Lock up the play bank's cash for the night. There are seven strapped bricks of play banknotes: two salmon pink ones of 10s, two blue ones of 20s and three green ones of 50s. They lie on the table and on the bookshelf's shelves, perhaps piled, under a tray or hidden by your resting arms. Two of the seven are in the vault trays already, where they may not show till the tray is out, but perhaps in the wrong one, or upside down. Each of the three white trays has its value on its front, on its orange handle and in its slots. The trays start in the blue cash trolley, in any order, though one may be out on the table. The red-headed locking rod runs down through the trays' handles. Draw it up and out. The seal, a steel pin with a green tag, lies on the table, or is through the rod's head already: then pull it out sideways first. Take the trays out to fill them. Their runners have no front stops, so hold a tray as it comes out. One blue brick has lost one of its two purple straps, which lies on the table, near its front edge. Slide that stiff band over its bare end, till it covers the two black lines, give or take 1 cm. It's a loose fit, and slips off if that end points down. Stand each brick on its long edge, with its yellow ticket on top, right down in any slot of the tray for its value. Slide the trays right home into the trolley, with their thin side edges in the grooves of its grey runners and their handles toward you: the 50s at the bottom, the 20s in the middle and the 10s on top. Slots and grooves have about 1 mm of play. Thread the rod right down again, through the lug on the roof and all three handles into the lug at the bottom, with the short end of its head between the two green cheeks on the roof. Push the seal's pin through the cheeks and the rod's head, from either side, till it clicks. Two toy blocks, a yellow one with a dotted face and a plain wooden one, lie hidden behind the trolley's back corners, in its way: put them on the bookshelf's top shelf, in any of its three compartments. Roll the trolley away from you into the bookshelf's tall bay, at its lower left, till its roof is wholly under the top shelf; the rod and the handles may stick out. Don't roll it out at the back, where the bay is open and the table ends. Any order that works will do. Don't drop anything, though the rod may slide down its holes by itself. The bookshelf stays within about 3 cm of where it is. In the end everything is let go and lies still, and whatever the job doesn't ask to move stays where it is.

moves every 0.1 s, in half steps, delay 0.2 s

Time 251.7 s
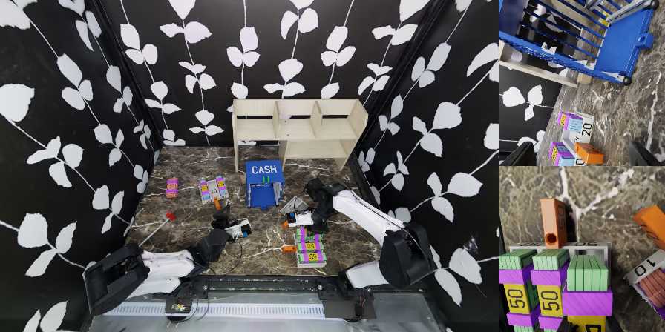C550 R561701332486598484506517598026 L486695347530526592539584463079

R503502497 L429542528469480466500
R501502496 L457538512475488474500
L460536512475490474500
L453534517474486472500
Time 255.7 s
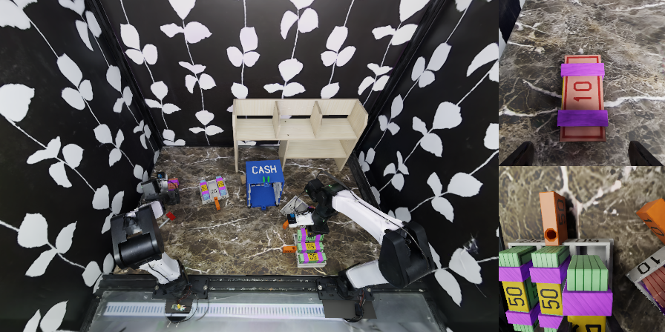C550 R562702332488598483506518598026 L410708381491569571599501512079

L500504500
hold
hold
hold
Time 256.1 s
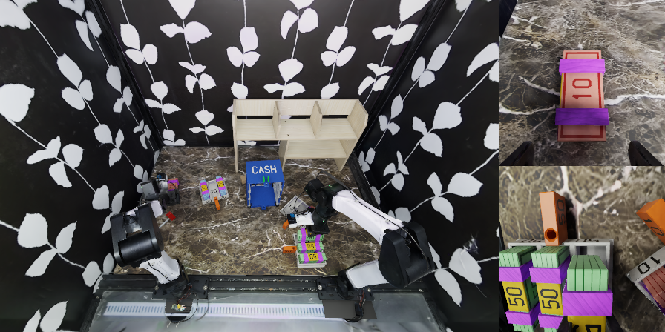C550 R562702332488598483506518598026 L410710381492571570599498512079

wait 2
R499504501499498499490
R497506503496498499490
R497512506493498496490
R499514507490500496490
R496512510493500496490
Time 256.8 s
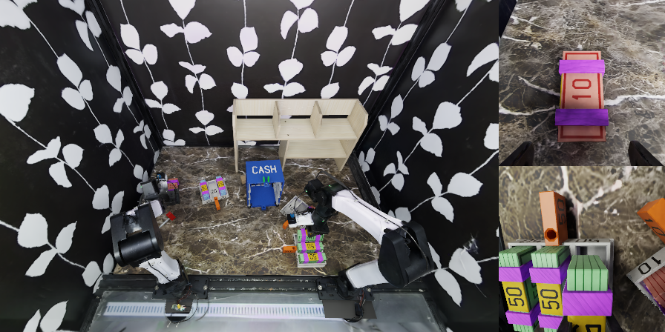C550 R562702332488598482506519598026 L410709381493571570599498512079

R496506513496500499490
R495500517
R494500522
R493502523504500501490
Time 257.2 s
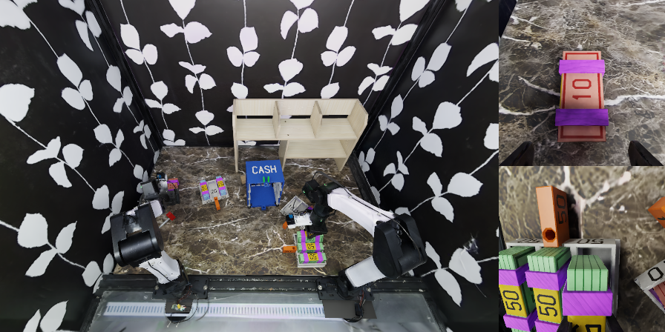C550 R562705331491597476507524597026 L410709381493571570599498512079

R491502525509500502490
R493504523513498504490
R491504522514498505490
R492504517517498505490
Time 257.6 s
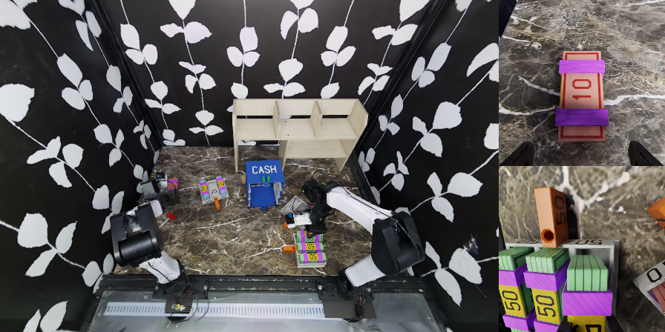C550 R562705332491597476507525597026 L410709381493571570599498512079

R492504512516498503490
R491506510513500504490
R486508509509498502490
R486508509507498501490
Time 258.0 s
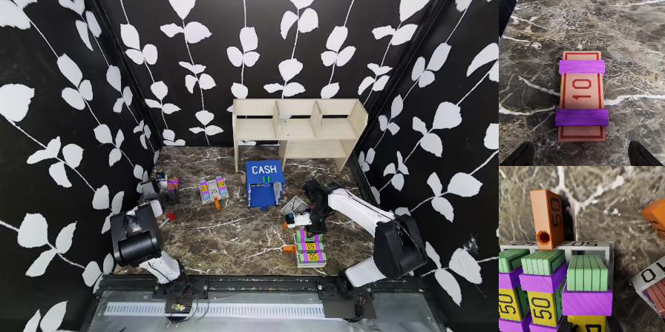C550 R561705332489597479506521598026 L410709381493571570599498512079

R488508511507498501490
R489508509506500503490
R489508509
R489508509
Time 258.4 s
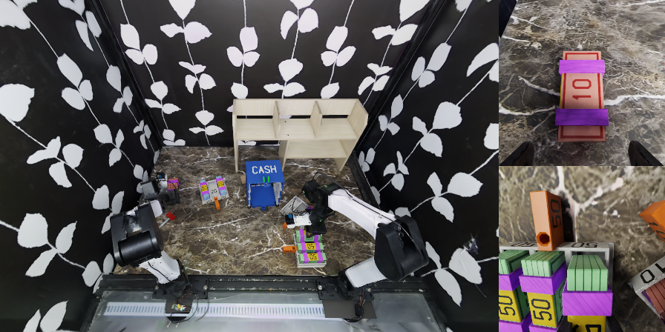C550 R561705332490598480506520598026 L410709381493571570599498512079

R489508509
R489508509
R492508509
R493508507
R493508507
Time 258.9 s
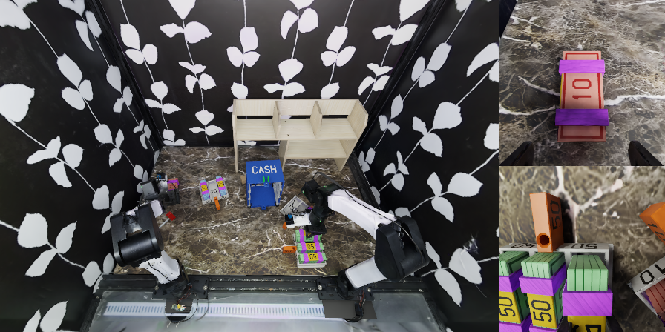C550 R561705332490598481506520598026 L410709381493571570599498512079

R493508507
R493508507
R493508507
R493508507
R493508507
R493508507
R493508507
R495510509501500501490
R493512510
R491514510500498500490
R488516511
R488516511
R488516511
R489516512
R489516512
R489516512
R489516512
R489516512
R488516511
R488516511
R489516512
R489516512
R489516512
R489516512
R491516510
R493516510499500501490
R489520512497498500490
R485522511
R485522511
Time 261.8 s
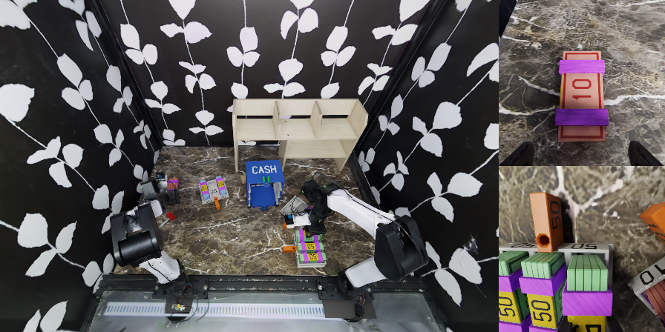C550 R561705332490598481506520598026 L410709381493571570599498512079

R486522512
R486520512
R486522512
R485522511
R485520511
R486520512
R488522511
R488522511
R485522511
R488522511
R486522512
R486522512
R490500502494498500490
R494478492491498498490
R492466500497498500490
R492452512503500503490
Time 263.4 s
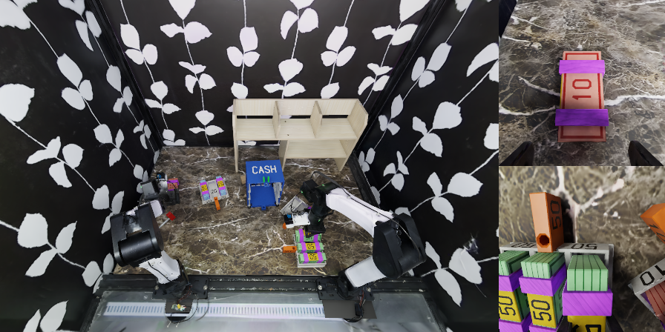C550 R560705333491597479505521598026 L410709381493571570599498512079

R503454508506502503490
R511462499507502501490
R519470488506502500490
R518482489
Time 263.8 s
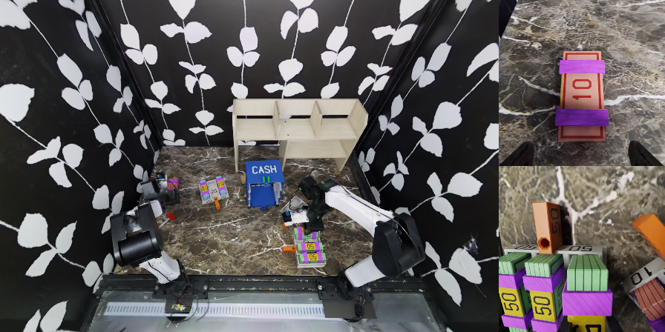C550 R559702334491598480504520598026 L410709381493571570599498512079

R516496488
R517508491
R515510495
R511502502
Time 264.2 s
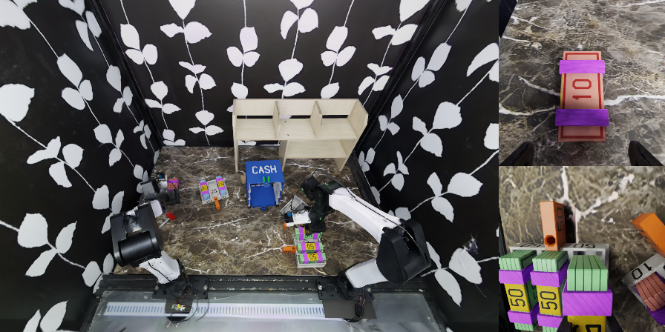C550 R559700333490598483504518598026 L410709381493571570599498512079

R509496505
R509494505
R510494504
R510494504
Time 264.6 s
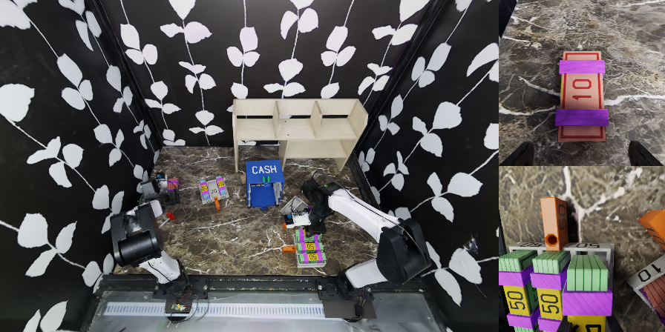C550 R560702332490598482504519598026 L410709381493571570599498512079

R511494502
R509494502
R507494501
R506494500
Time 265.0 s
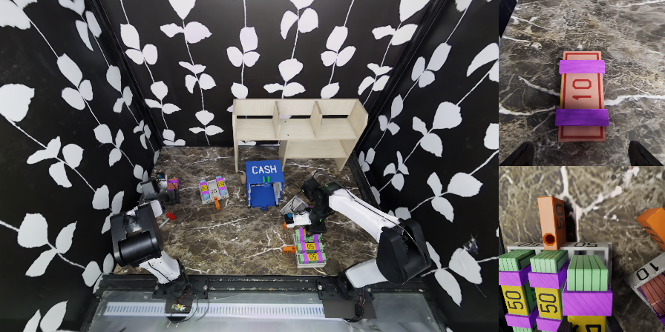C550 R560702332490598482505518598026 L410709381493571570599498512079

R506494500
R503494500
R501496501
R500498503
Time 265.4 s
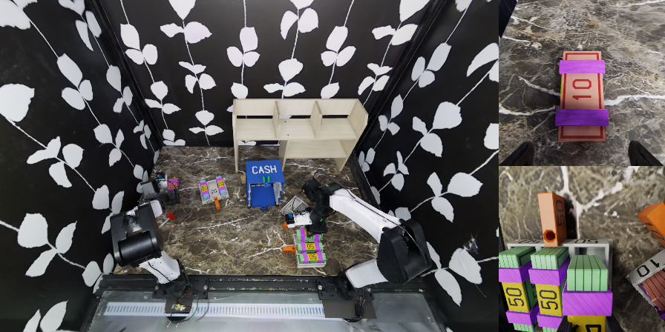C550 R561702332491598482505518598026 L410709381493571570599498512079

R499498504
R497498503
R497498503
R497498503
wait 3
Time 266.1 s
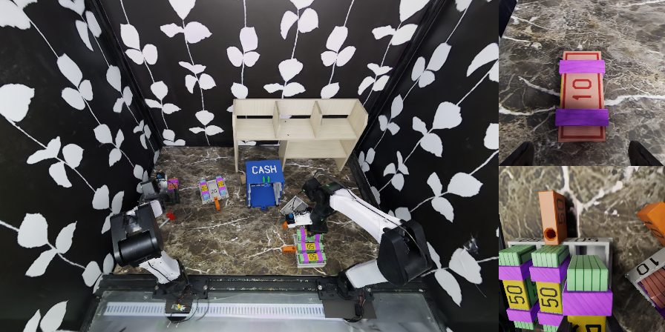C550 R561701332491598483505518598026 L410709381493571570599498512079

hold
R501506499497502500490
R504512496494502497490
R503516497491502498490
R503522497490502496490
R503524500488502495490
R500522503488502495490
R500516508491502498490
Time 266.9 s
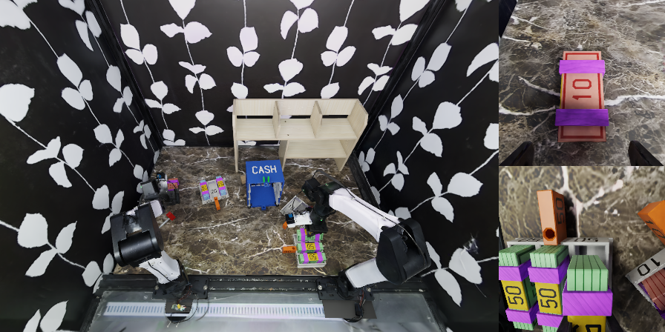C550 R561702332492598481505520598026 L410709381493571570599498512079

R499512513494504497490
R499510513500502500490
R499512513503500503490
R500514508506498503490
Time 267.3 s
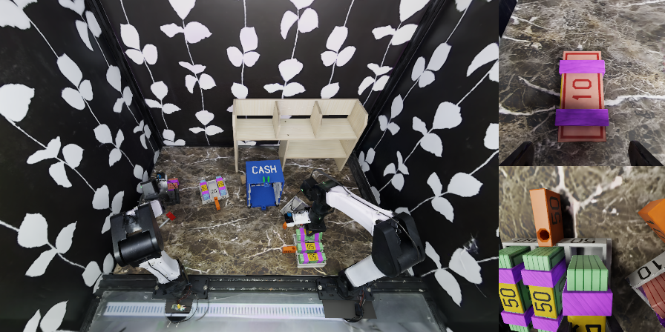C550 R561704333493597478506522597026 L410709381493571570599498512079

R500514506507498504490
R503516500507498504490
R504516496507498504490
R504516496506498503490
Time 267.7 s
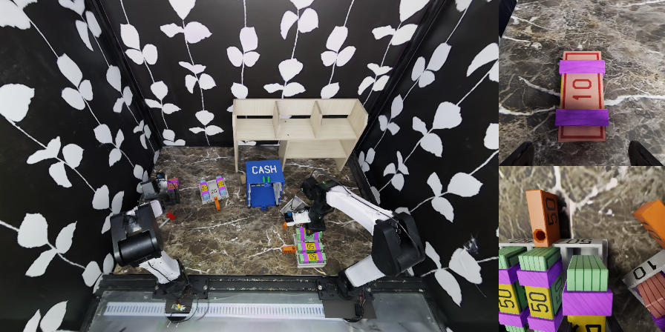C550 R561704334492598480505521598026 L410709381493571570599498512079

R503516497
R503514497
R503514497
R503514497
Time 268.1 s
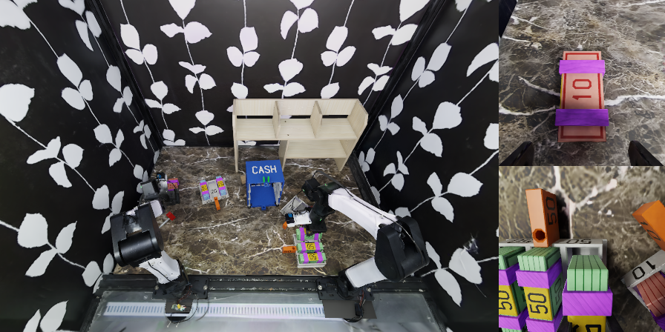C550 R561704334491598483504518598026 L410709381493571570599498512079

R503514497
R503514497
R503514500
R502506504
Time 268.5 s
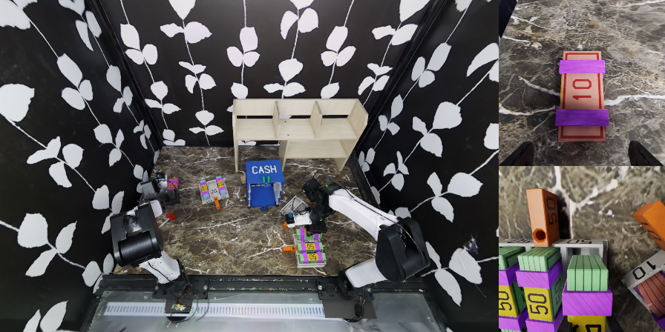C550 R561704333490598483504517598026 L410709381493571570599498512079

hold
hold
hold
hold
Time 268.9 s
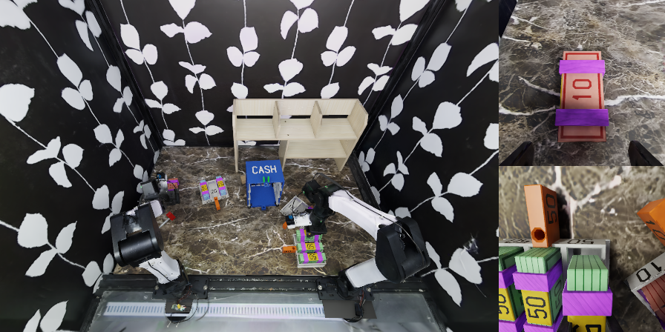C550 R562705333490598483504518598026 L410709381493571570599498512079

hold
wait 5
R493498505500498500490
R486498504501496501490
R487498502
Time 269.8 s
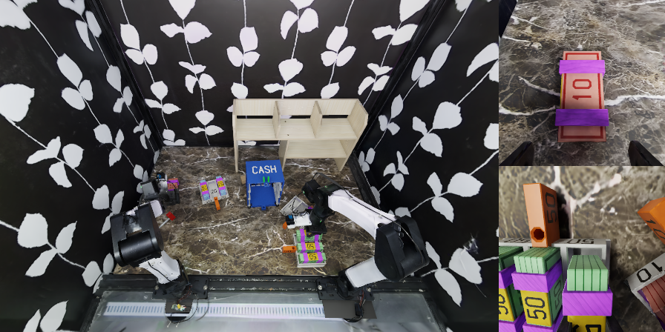C550 R562706333491598482504518598026 L410709381493571570599498512079

R485500502500494500490
R480502501500492500490
R482502502499494501490
R487502499
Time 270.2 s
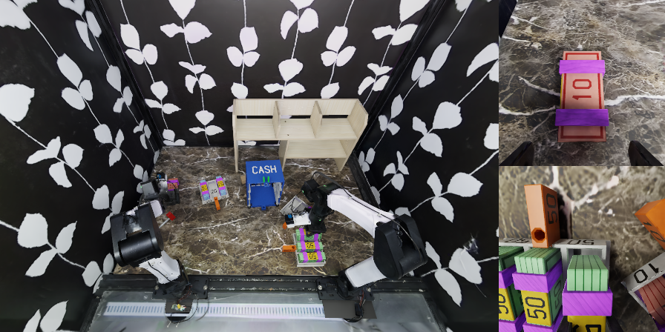C550 R561706334491598482503518598026 L410709381492571570599498512079

R493500499
R493500499
R493500499
R493500499
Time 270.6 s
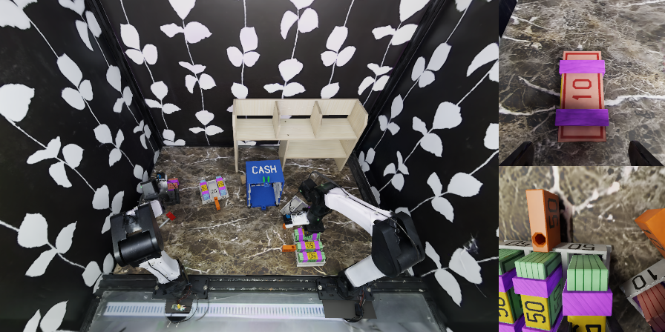C550 R560706334492598481501519598026 L410709381492571570599498512079

R493500499
R493500499
R494500497
R496500499
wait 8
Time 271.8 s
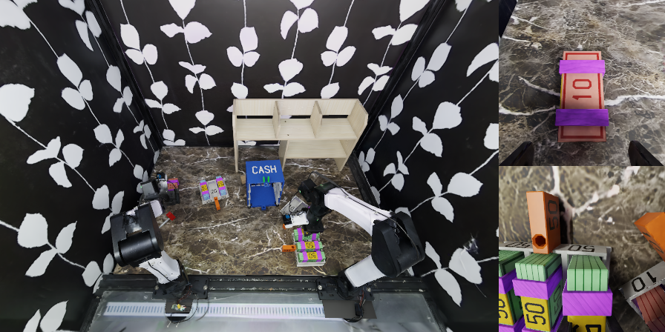C550 R559706334492598482501518598026 L410709381492571570599498512079

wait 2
R497502503503502503490
R495504509507506504490
R496506510509504505490
R499508507512502505490
R503510503513500504490
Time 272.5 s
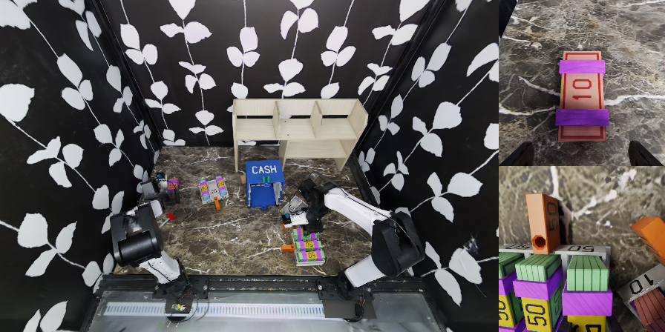C550 R558706335490598483501518598026 L410709381492571570599498512079

R506508500513500504490
R506506500514500505490
R506508500514502505490
R507510498514502505490
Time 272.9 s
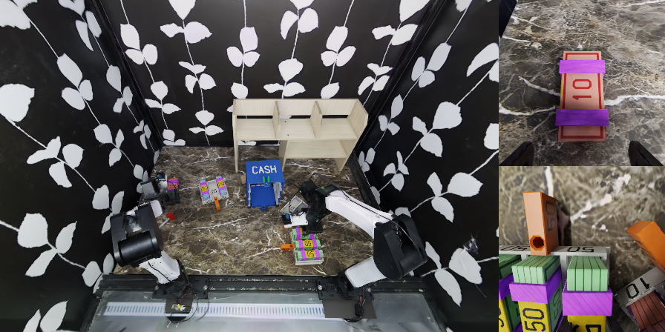C550 R558707335487598486500514599026 L410709381492571570599498512079

R506508500514500505490
R506510497515500508490
R506510497516498512490
R508510494512498511490
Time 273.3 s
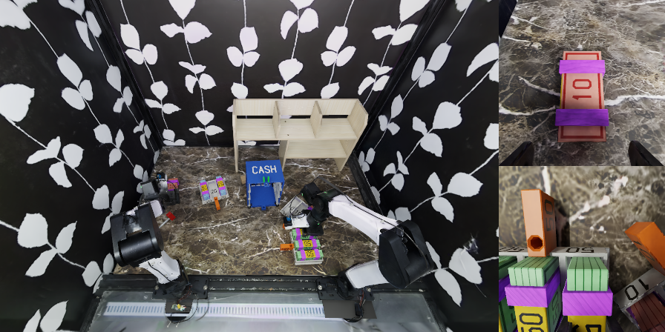C550 R558708335485598492500508600026 L410709381492571570599498512079

R511508491508500510490
R514510488505500507490
R516510485504502504490
R516508485
